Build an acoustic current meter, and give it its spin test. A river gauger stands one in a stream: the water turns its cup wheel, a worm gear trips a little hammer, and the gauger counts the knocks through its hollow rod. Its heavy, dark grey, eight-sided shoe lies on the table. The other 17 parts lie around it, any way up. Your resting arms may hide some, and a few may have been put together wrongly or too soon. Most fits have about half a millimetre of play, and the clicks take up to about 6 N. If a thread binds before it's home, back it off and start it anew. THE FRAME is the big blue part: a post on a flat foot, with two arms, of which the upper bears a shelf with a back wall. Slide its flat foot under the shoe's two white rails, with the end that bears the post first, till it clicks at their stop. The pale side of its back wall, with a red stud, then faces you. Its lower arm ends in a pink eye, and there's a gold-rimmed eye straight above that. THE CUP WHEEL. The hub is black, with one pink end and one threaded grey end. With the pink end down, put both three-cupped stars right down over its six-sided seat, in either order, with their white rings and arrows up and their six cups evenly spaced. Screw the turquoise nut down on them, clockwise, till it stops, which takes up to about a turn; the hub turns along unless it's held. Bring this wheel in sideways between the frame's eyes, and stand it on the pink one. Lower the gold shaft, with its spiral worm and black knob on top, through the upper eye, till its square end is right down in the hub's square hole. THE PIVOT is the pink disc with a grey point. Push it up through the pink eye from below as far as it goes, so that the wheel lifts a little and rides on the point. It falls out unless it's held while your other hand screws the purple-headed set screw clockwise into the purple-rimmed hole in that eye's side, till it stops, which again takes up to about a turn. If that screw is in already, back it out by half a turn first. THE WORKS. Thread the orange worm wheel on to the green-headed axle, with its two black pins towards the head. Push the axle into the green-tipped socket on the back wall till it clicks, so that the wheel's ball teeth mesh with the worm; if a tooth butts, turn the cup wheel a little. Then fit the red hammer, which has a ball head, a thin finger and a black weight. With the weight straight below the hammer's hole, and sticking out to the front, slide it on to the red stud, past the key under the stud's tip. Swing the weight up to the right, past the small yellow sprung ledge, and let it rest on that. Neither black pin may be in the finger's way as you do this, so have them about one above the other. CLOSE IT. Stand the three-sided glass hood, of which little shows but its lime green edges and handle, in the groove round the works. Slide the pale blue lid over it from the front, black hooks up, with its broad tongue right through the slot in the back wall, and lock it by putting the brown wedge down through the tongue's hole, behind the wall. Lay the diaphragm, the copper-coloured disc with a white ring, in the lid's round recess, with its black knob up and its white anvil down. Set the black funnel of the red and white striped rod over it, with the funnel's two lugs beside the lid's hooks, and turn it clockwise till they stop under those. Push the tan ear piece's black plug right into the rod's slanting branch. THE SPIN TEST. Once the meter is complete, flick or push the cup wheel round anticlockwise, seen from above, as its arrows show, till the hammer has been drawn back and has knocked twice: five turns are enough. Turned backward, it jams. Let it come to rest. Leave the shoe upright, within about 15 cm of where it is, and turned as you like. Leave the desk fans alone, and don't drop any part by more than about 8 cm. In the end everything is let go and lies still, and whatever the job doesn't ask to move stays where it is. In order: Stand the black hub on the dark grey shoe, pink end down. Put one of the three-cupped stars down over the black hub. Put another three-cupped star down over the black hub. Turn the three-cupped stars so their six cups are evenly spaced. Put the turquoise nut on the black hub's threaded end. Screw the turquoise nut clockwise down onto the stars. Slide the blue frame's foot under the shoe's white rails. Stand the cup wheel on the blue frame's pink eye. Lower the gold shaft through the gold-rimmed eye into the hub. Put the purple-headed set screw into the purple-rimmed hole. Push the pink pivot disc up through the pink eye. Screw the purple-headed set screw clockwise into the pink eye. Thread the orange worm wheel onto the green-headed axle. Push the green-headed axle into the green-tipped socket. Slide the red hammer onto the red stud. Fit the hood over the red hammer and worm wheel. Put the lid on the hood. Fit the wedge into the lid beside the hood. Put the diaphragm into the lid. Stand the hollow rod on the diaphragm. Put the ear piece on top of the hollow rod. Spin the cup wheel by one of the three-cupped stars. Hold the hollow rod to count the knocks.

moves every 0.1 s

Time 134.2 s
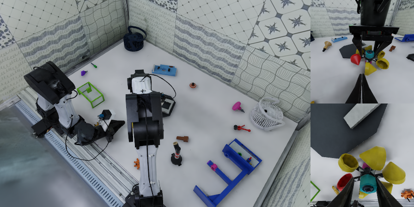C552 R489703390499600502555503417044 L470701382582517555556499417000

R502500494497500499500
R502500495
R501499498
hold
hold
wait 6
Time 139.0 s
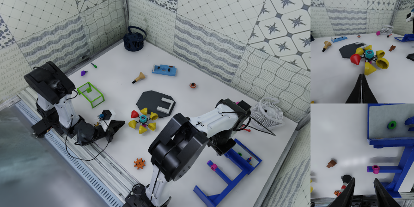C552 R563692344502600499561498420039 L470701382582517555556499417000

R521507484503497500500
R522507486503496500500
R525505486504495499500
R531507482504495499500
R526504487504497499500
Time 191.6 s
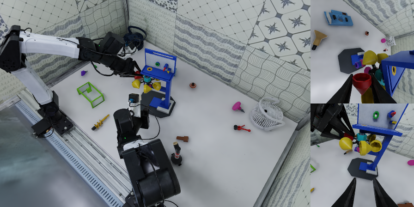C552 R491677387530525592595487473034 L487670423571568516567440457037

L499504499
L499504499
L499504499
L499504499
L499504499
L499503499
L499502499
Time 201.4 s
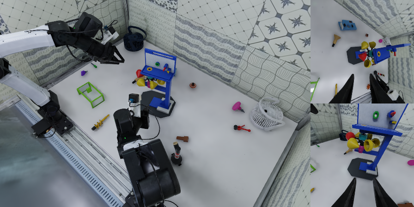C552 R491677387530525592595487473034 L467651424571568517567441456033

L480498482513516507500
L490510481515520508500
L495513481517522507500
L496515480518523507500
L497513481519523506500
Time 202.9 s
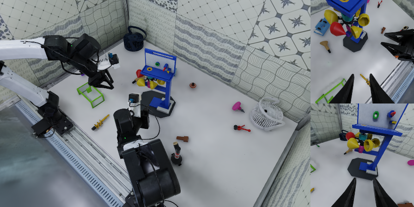C552 R491677387530525592595487473034 L459666405562579502514491401033

L496510487518524501500
L495510487518524501500
L495510487518524500500
L495510487517524500500
L495510488517524500500
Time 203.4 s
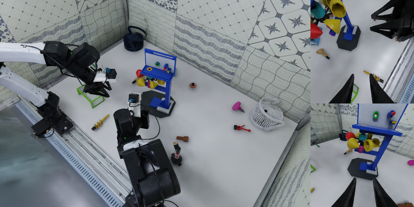C552 R491677387530525592595487473034 L456672399558582499486508401033

L496509488517525499500
L495510488517525499500
L495510488516525499500
L495509489516525499500
L495509489516525499500
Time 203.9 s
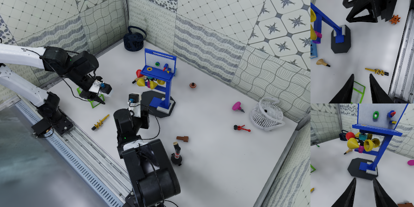C552 R491677387530525592595487473034 L452678395554584496457523413033

L494510489516525499500
L494510489515525499500
L494511490515525499500
L494511490515525499500
L493511490515525498500
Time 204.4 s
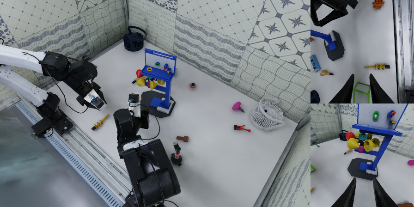C552 R491677387530525592595487473034 L448684390549587494433533434033

L493510491514525498500
L493510492514525498500
L493510491514526499500
L492511491514526499500
L492511491514526499500
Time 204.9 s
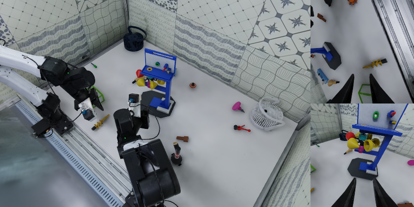C552 R491677387530525592595487473034 L444689387545589492416540463033

L491512492514526499500
L491512493513526499500
L491512493513526499500
L491511494513526498500
L491511493513526498500
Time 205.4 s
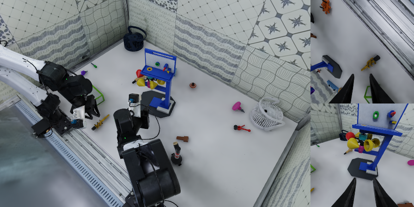C552 R491677387530525592595487473034 L439694384541591492409541496033

L491512494512526498500
L491512494512526499500
L491511495512525499500
L494507496509520499500
L495506497508517499500
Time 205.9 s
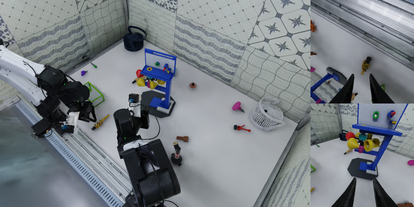C552 R491677387530525592595487473034 L436698382538592492412539526033

L495506498507515499500
L494507497506514499500
L495506497506513499500
L495505497505511500500
L495506497504510500500
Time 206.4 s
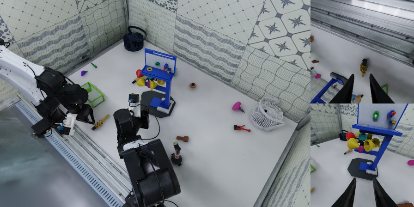C552 R491677387530525592595487473034 L434701381537593492416537540033

L496505498503507500500
L497504499502505500500
L499501499501504499500
hold
hold
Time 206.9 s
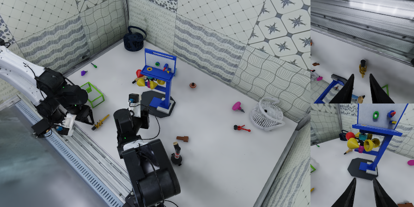C552 R491677387530525592595487473034 L433701381536593492418536544033

L499501499
hold
hold
hold
hold
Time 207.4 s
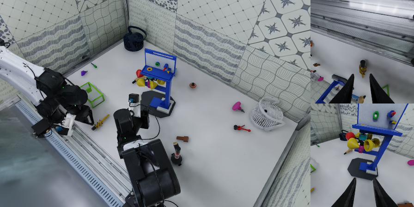C552 R491677387530525592595487473034 L433702381536593492419536546033

L503505498
L505509497
L507514497500500499500
L507516497
L508514497
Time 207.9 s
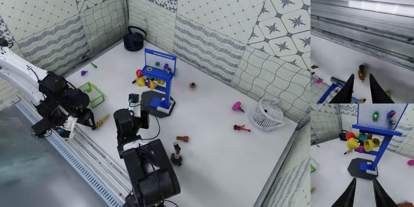C552 R491677387530525592595487473034 L434706380536593491419535546033

L508509497
L508506498
L506506499
L505508500
L504508501
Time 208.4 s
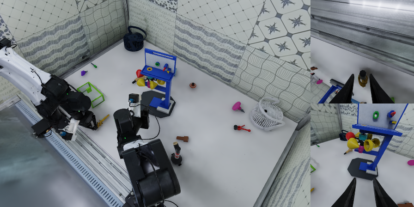C552 R491677387530525592595487473034 L435710379537592491419537546033

L503507501500499501500
L502506501
L501504501
L501503501
hold
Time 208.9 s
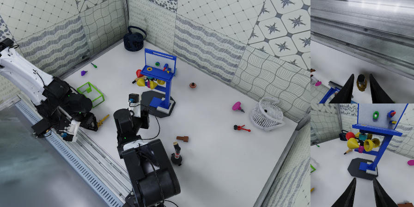C552 R491677387530525592595487473034 L435712379536593491419536547033

hold
L500501501500499501467
L499501501500499501467
L500501501500499501487
L500500501500499501487
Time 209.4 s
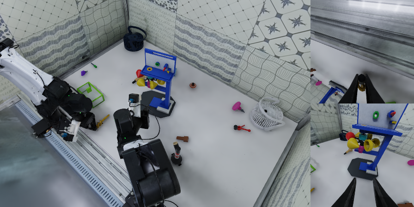C552 R491677387530525592595487473034 L436712379537593491419536547014

L500500501500499501487
hold
hold
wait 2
R501493502503496499500 L497496501
R501487504506493498500 L494492501501500502490
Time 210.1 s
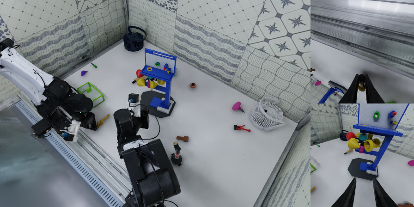C552 R491676388529524593596486474034 L435712379536593492419535546014

R505477505510488496500 L494482502499499502490
R509469505514485494500 L496473501498497502490
R510463504517482493500 L502464504494491497490
R507461505518480493500 L505463507491487496490
R503462505518478492500 L505464513489483494490
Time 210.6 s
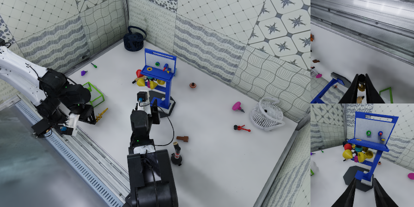C552 R500667389518509598597484483034 L437701382540591491416540536014

R500464505517477492500 L507465514488481494490
R498472503513481494500 L509464513488480492490
R496480502509485495500 L510464512487480492490
R492488501506489497500 L511463513487480491490
R492493500504492498500 L512462514487480491490
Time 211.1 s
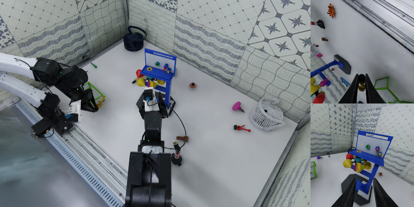C552 R502660390503497600598481496034 L441687390552585492415552506014

R493495500503495499500 L512461513487480490490
R496497500502497499500 L513460513487480489490
R498499501 L513461513487479489490
L514462514487479490490
L515460515487479489490
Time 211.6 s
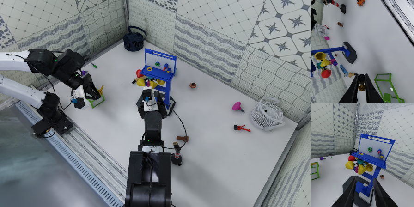C552 R501659390500495600598480499034 L445673397563578497424560475014

L516459516487478488490
L517458518488478487490
L518457519488477487490
L514467515492483489490
L515466515492483488490
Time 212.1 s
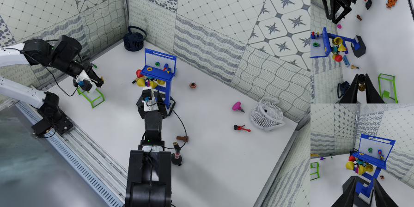C552 R501659390499494600598480499034 L450661403570571504440562450014

L515464517492481487490
L522457520490479484490
L528454520489479481490
L534458517487480480490
L537460514486481479490
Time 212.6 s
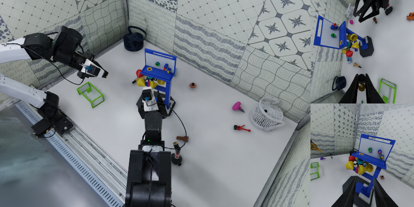C552 R501659390499494600598480499034 L457652409576564511460559430014

L539459513486481477490
L540457513486481476490
L540455514486481475490
L539453513486481475490
L539452512486481474490
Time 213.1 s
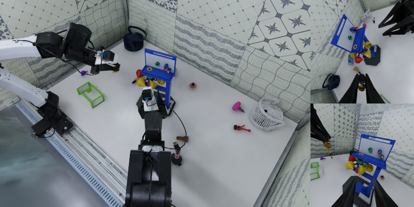C552 R501659390499494600598480499034 L469646413582554518487548413014

L539452512486481474490
L538452512485481474490
L537452514485481475490
L536451514485481474490
L535451513486481474490
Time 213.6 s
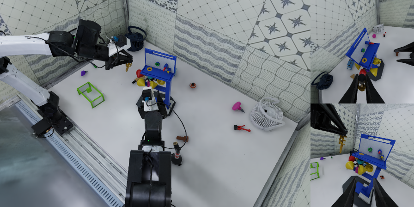C552 R501659390499494600598480499034 L483639417586543527514531406014

L534452512485481474490
L534452512485480475490
L531453512486481476490
L527456511488483477490
L521461509490486479490
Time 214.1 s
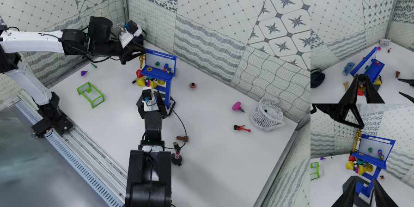C552 R501659390499494600598480499034 L495631421586533538536511408014

L516470507492488482490
L513478505494491485490
L511482503496493487490
L509483502498495488490
L506484501500496490490
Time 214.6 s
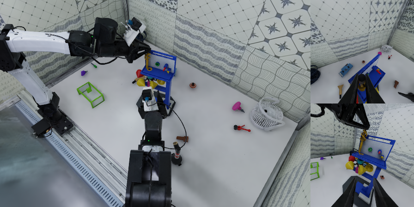C552 R501659390499494600598480499034 L499630423585530543544501410014

L504487500501497491490
L502492500501498493490
L502496500501499495490
L501494499501499495490
L501491499502499494490
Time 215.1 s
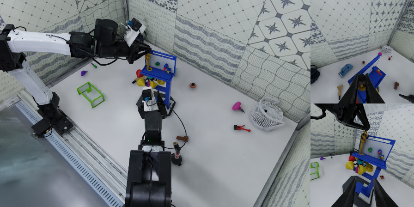C552 R501659390499494600598480499034 L499631423585529543545501411014

L502490500502499494490
L501489500501499494490
L501489500501499494490
L501489499501499494490
L501490500501499495490
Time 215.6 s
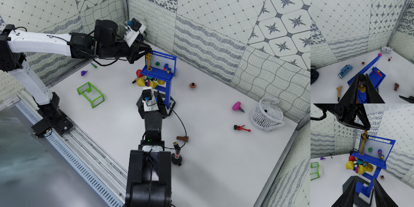C552 R501659390499495600598480499034 L500631423586527544545500411014

L500491500501499496490
L499492499501499497490
L499495499
L498497499
L498498500
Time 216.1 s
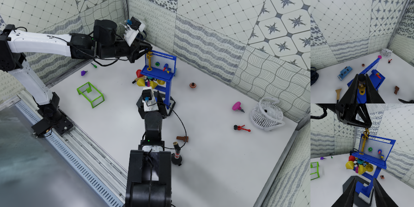C552 R501659390499495600598480499034 L500629423586524545546499411014

L498499500
L498499500
hold
hold
hold
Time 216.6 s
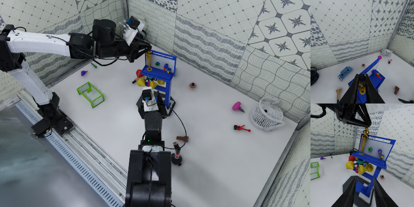C552 R501659390499495600598480499034 L500628423586523545546499411014

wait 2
L500502501500497501490
L500503503500493501490
L500503503500488500490
L500504504499484499490
L500506505499482500490
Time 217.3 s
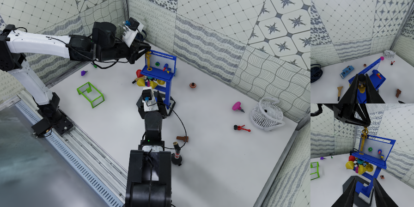C552 R501659390499495600598480499034 L499629422582523553554499416014

L501508507499480500490
L502506506500484499490
L503504505500488499490
L502502505500492499490
L503502505500495499490
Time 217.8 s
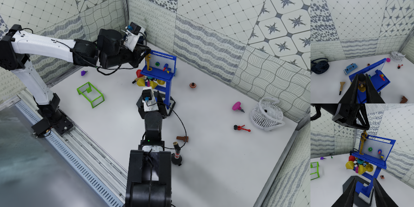C552 R501659390499495600598480499034 L498631422574523564565500424014

L504502503500497499490
L505502502
L505503502
L505504501
L505505501
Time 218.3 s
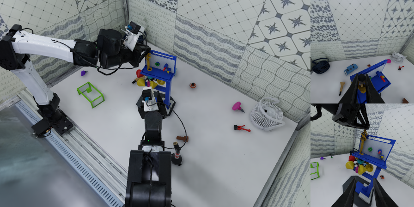C552 R501659390499495600598480499034 L498631423573522565566499425014

L505504501
L503502501
hold
L500497501
L500497501
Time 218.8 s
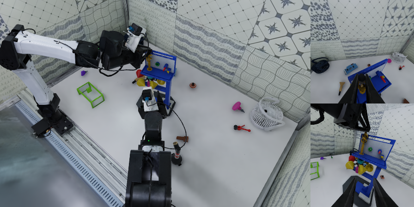C552 R501659390499495600598480499034 L499632423573522565567499426014

L500497501
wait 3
L500502500
L500502500
L500504500
L500506500
L500509500
L500511501
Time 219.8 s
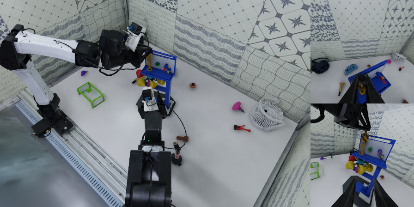C552 R501659390499495600598480499034 L499632423573522565567499426014

L500512500
L500513500
L500511500
L500510500
L500510500
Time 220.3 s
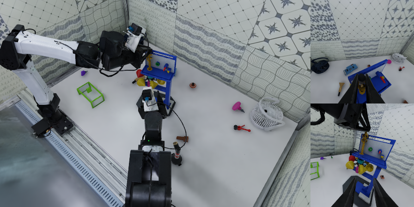C552 R501659390499495600598480499034 L499632423573521565567499426014

L500510500
L500510500
L500509499
L500508498
L500508498
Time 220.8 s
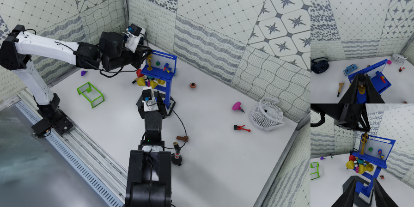C552 R501659390499495600598480499034 L499633423572520566568498426014

L500508499500501503490
L500508499500501503490
L500508499500501503490
L500508499500501503490
L500502500
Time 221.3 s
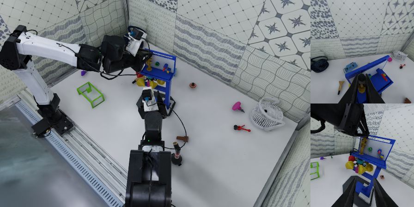C552 R501659390499495600598480499034 L499637423573523565566500425014

L500492500
L499490501
L499490501
R495503499498502495522 L500492501
R491506499496503491522 L501494500500501497490
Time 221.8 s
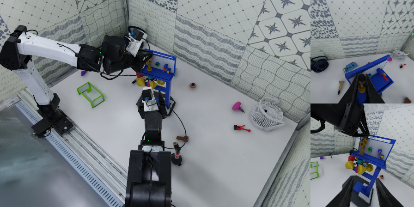C552 R500660391500496600598478499050 L500637423573524565566500425014

R478507498495504484511 L500497501500500498490
R468506496495504480500 L500500501
R463505496495505476500
R466505496495507474500
R482501498496508480500
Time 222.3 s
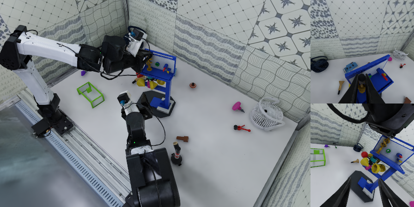C552 R484665388497504600589455504056 L500637423573524564566500425014

R484499501497507480500
R481498503497506479500
R484498508496504476500
R493499512495502475500 L500498500
R506498516495502474500 L500497500
